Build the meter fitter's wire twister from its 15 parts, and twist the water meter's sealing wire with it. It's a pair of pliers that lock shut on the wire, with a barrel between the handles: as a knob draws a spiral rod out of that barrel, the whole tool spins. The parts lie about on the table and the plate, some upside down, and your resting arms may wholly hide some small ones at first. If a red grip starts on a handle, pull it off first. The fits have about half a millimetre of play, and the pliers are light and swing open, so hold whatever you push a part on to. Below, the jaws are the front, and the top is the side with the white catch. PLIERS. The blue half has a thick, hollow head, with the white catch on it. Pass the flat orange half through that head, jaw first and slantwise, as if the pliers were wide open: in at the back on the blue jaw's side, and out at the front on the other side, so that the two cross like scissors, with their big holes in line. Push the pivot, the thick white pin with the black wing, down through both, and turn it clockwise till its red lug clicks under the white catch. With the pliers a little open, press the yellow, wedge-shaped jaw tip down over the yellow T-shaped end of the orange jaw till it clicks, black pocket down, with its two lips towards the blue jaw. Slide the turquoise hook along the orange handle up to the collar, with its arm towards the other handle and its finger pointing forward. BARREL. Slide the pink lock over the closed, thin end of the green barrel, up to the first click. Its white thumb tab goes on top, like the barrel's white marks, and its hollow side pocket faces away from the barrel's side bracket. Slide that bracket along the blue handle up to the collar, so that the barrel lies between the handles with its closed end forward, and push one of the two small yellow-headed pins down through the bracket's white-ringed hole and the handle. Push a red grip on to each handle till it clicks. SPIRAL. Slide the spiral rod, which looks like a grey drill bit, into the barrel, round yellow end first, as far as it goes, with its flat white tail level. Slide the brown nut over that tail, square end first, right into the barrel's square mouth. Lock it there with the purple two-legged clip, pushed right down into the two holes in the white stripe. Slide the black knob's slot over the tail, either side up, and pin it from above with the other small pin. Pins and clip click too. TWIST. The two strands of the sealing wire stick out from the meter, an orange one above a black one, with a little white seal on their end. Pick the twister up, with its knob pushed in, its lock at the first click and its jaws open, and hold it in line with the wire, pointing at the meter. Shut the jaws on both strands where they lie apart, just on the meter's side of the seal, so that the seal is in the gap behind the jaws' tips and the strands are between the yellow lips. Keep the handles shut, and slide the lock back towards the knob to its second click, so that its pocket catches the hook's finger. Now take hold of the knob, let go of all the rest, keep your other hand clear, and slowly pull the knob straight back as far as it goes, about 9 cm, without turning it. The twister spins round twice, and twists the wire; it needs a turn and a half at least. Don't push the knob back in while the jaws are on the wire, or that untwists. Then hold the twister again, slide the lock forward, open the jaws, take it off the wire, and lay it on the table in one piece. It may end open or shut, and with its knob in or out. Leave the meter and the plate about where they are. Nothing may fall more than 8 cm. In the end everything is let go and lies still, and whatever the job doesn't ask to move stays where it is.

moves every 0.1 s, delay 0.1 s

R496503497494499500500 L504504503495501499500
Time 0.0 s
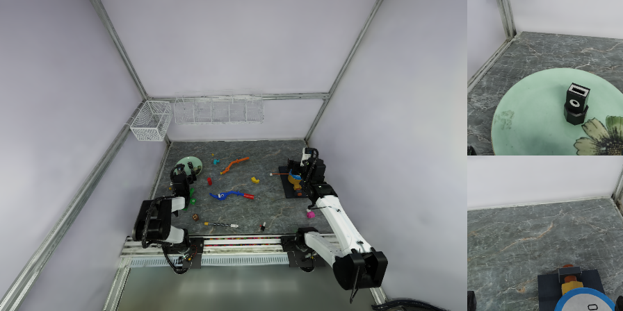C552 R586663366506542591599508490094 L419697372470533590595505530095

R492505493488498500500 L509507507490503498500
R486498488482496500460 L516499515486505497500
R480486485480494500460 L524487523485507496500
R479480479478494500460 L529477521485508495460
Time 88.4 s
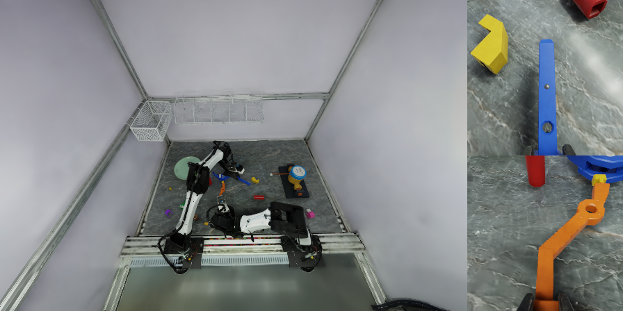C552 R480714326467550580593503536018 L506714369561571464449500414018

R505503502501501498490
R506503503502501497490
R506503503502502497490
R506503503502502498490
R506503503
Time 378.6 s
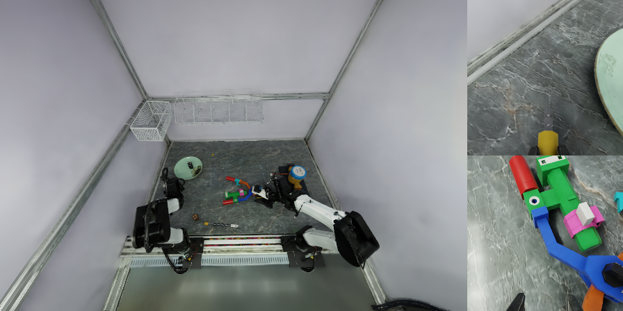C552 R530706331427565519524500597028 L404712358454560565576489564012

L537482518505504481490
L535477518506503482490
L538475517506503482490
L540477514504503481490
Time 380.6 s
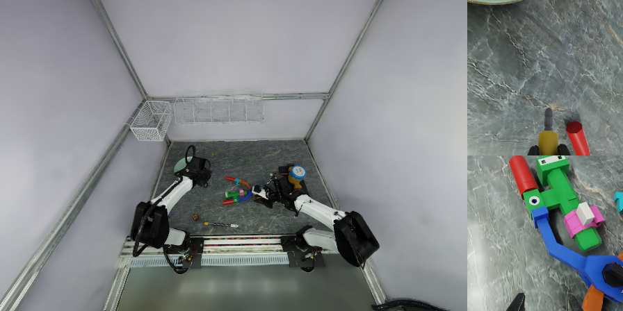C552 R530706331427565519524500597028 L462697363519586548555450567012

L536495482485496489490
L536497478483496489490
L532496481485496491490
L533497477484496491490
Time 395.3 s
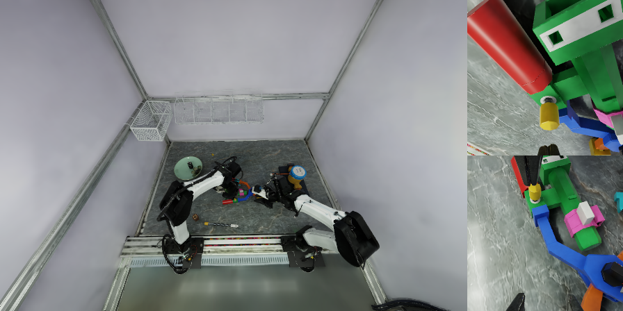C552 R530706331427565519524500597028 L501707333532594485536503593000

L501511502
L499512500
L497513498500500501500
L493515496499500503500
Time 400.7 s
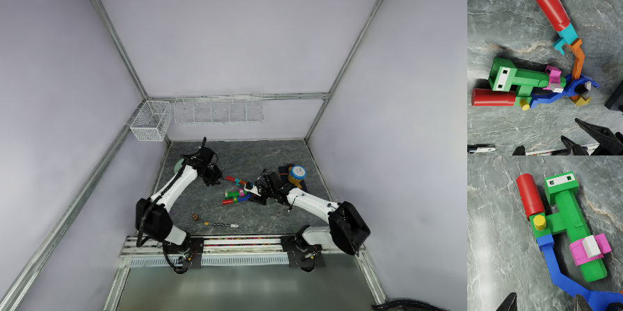C552 R517702333431571511519504598039 L481681348550586512574451546029

R471507498491503485500 L487495512519516501500
R471507496492502485500 L487495512518515501500
R469508494493502485500 L487495512519515501500
R469509492495502485500 L487496513520515502500
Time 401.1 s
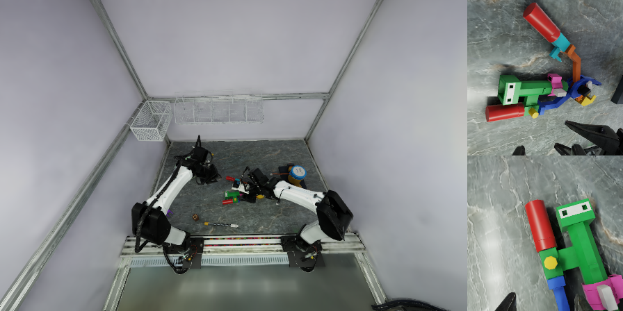C552 R505701332439579505517508598039 L476679350551584518579446530029

R472510491495502486500 L487497512519515502500
R472511488496502486500 L487496513519515503500
R472512487497502485500 L486496513520515503500
R473512486498502486500 L487498512519514503500
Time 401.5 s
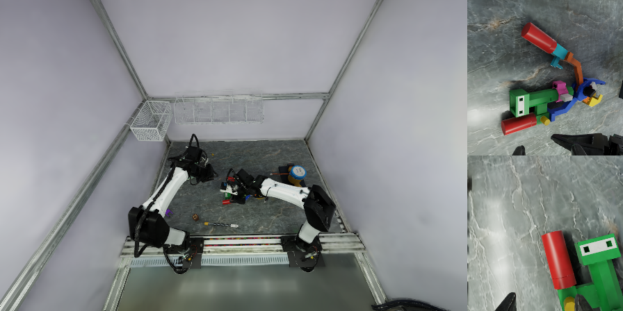C552 R492701328447585500515509598039 L471677352551582524583445512029

R473513483499502486500 L486498512520514504500
R476514481500502485500 L486498513520515504500
R477514482500502486500 L486498513520514505500
R478516479501502486500 L486499513520514505500
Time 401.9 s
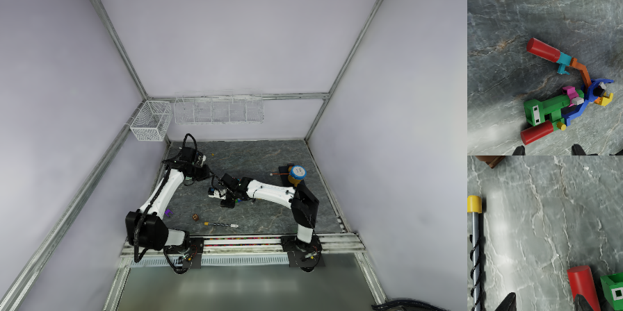C552 R480702322455589499512508599039 L466677353551581529585447496029

R480517477502502486500 L486499512520515506500
R482517477503502486500 L486499513520514506500
R482517475503502487500 L486500513520514507500
R483518474504502488500 L485501512520515508500
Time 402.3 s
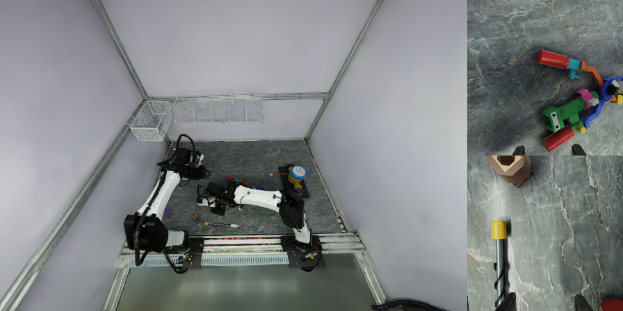C552 R470705313462593499510505599039 L461677355551579535586453480029

R484518475504502488500 L485500512520514508500
R486517476504501489500 L482501512522515509500
R488516479504500491500 L480502512524516510500
R497514488503501492500 L486501511520514508500
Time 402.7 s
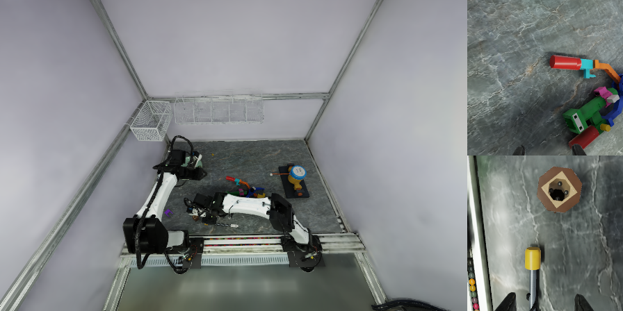C552 R462707303468595501507502600039 L455678356549577540586464465029

R503511496503502494500 L485501511521515510500
R505509502502503495500 L485501511521515511500
R505508504502503496500 L486501510518512509500
R504508504502502496500 L487501510517512509500
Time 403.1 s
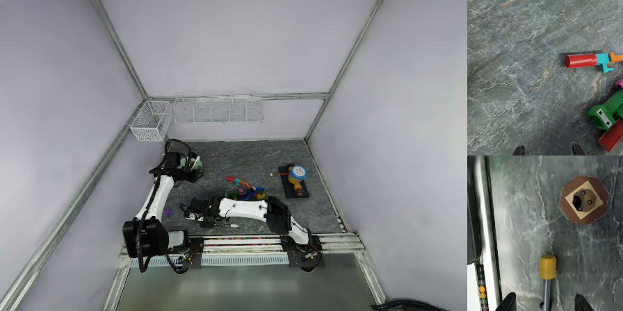C552 R462708301469595501507501600039 L450679356547576545584478450029

R504508503502502496500 L489501509516511508500
R504508503502502496500 L489502508515510508500
R504508503502502496500 L490501507514509508500
R504508503502502496500 L493499508513508506500
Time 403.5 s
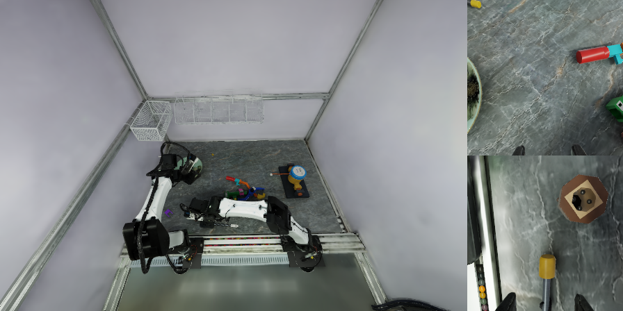C552 R462708301470595502507501600039 L447680356546575548581486444029

R503507503501502497500 L493500508512507506500
R503506502 L492501507511506505500
R502503500 L491502506511506505500
L494501506510505504500
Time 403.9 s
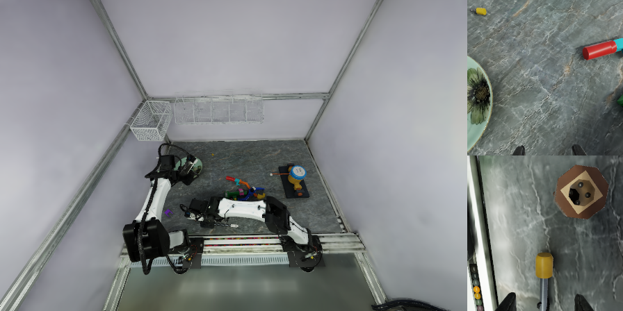C552 R462710302472596503509500600039 L444681357545574550579493440029

L497499507508504503500
L500498507507504502500
L500498507507503501500
L500498507506502501500
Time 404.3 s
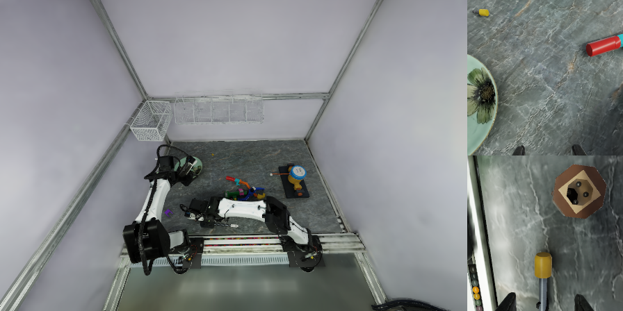C552 R462710302472596503509500600039 L444681356544574551578496438029

L499498507506502501500
L499498506505502501500
L499499505504501500500
L500499503
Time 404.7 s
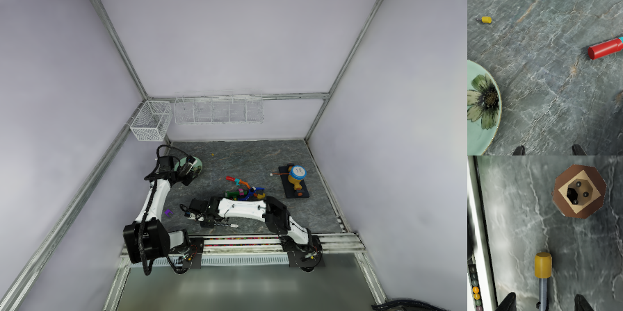C552 R462710302472596503509500600039 L444681358545572554577499436029

hold
hold
hold
hold
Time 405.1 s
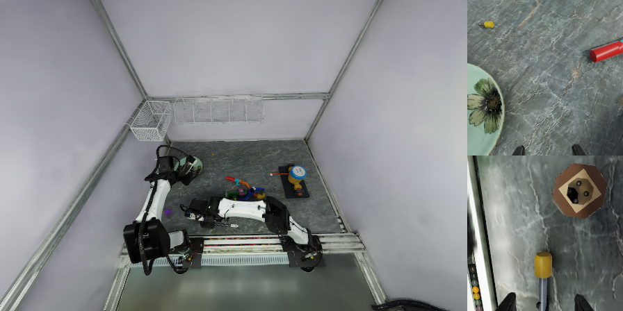C552 R463710302472596503509500600039 L444681358545571554577500436029

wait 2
R497503500
R494508500501499501500
R493514500
R492520500
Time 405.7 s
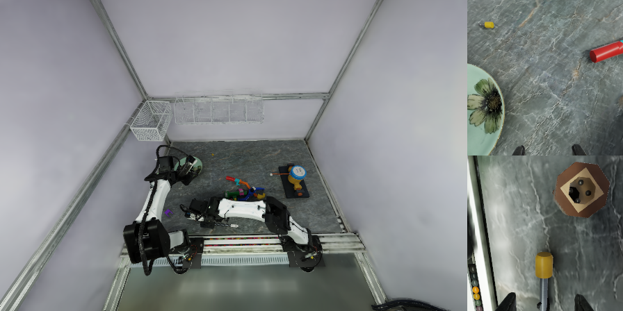C552 R462711302472596503509500600039 L444681358545571554577500436029

R493523500
R494518501
R494514501
R494511501
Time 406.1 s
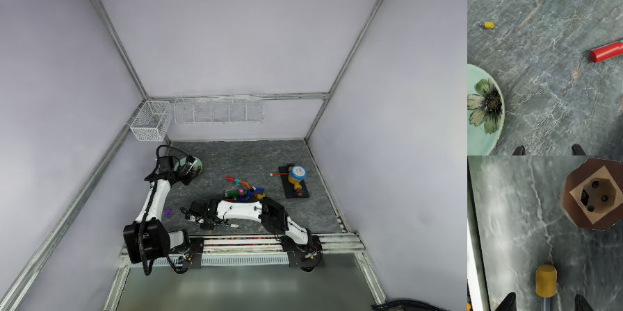C552 R461716301473596503508500600039 L444681358545571554577500436029

R494512501
R496513501
R497514501500500499500
R497513501
